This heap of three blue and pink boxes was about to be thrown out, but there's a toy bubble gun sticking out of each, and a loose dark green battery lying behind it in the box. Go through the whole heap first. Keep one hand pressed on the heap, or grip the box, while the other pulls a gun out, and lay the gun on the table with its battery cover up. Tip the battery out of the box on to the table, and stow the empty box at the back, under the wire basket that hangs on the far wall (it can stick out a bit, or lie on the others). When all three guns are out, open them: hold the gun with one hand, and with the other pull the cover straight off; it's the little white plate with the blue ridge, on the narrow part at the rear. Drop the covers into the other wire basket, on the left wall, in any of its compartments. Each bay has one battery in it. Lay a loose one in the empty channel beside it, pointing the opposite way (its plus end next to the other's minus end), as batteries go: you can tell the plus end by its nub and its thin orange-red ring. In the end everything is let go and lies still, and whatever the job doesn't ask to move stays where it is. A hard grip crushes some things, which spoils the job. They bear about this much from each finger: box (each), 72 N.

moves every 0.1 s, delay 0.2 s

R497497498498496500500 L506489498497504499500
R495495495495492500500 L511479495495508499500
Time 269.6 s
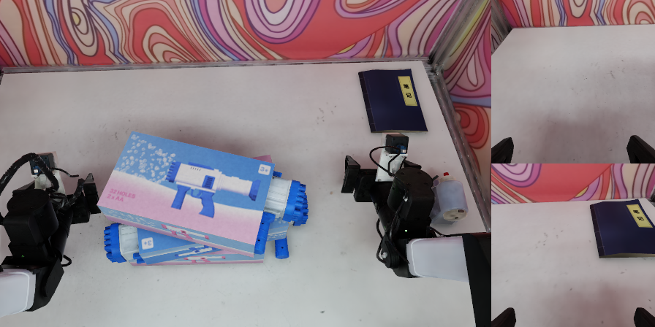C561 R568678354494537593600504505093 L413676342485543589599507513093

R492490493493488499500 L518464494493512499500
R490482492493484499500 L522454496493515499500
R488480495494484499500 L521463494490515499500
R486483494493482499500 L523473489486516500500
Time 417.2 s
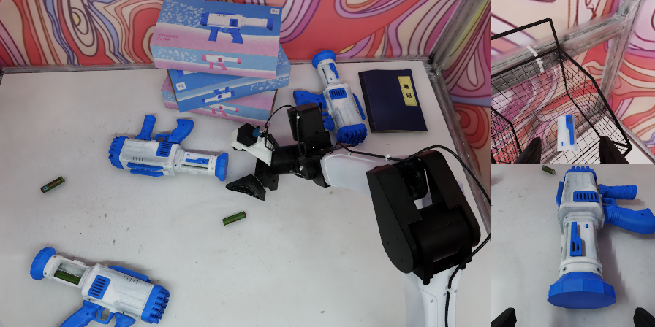C561 R495686353411545507510503599092 L372602373425540552557501582048

R492512511501503499500 L527522490498495495500
R492509512502502499500 L527526490498495493500
R492507513503502500500 L528527490500494491500
R491508513503502500500 L532532489501494488500
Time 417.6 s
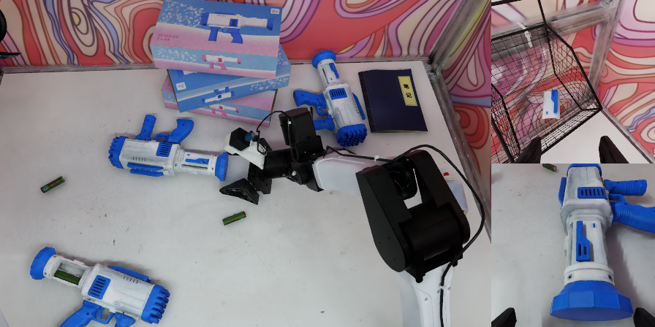C561 R492689352411545506510505599092 L385605371427543553556495582048

R492508511503502499500 L525529491500495491500
R494507510503502499500 L528531491498495490500
R497504511503502499500 L530530490498495488500
R499503512503502500500 L536533490498496486500
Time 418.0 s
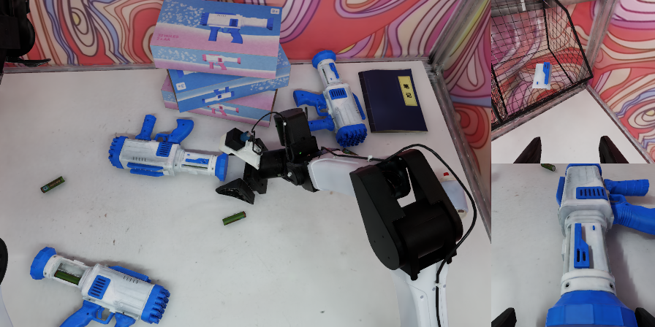C561 R490691353411545507510505599092 L394611370430549551552487584048

R499504511503502500500 L529531494497497489500
R499505511503502500500 L532537496494498488500
R500504508 L533542496492498486500
R500502506 L539547497491498484500
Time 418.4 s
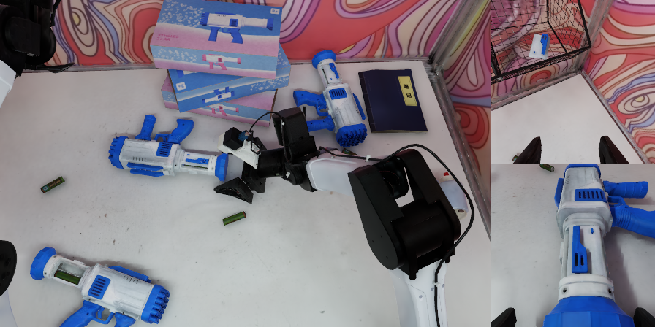C561 R489691354411545507510504599092 L402615367434555551548478585048

R501499504 L542552495488499482500
R500499503 L545554494486500482500
L542552493486500482500
L541551491486499482508
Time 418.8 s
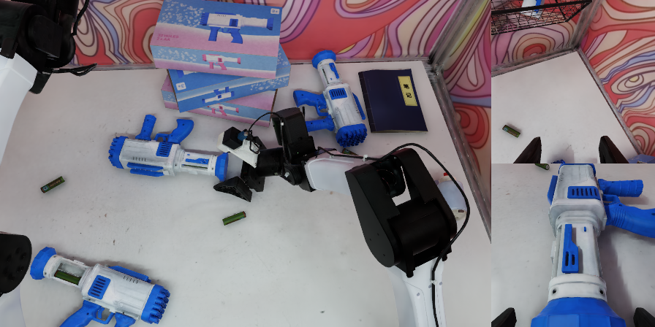C561 R489692356411545509512502599092 L412622366443566550542471586048

L542551490486499482508
L542549491487500483505
L543550491487500482500
L544551490487500482500
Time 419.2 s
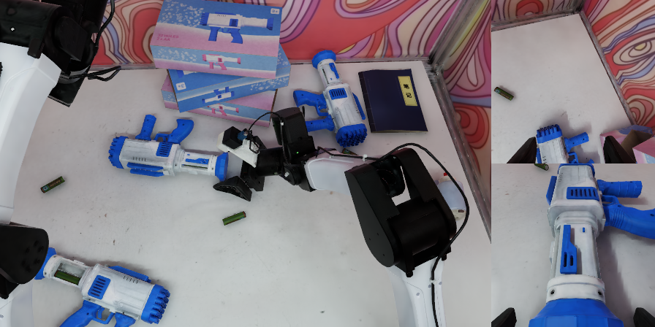C561 R489692356411545510512502599092 L424630365456577546537468588055

L542553490486501483500
L544554490486501483500
L546550492487501482500
L546548492488501482500
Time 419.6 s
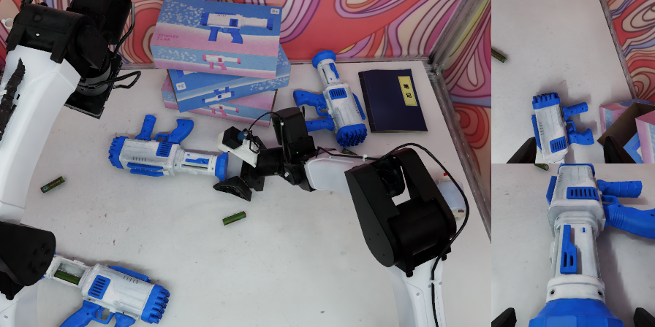C561 R489692356411545510512502599092 L435639363471586541531468589055

L546549492486500483500
L547552490484500484500
L547552490483500484500
L548551490482500485500
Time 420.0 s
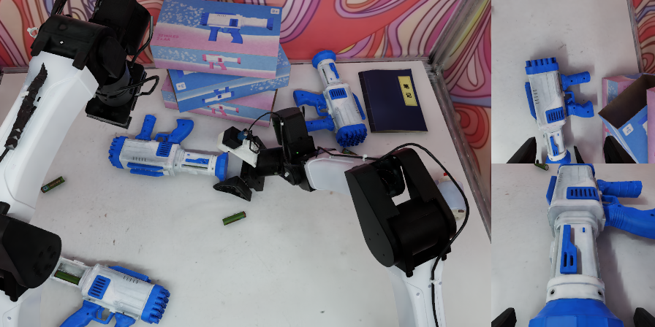C561 R489692356411545510512502599092 L447648362487592537526468591055

L547548489481499485500
L544544488481499486500
L540548483479498488500
L538552480477498489500
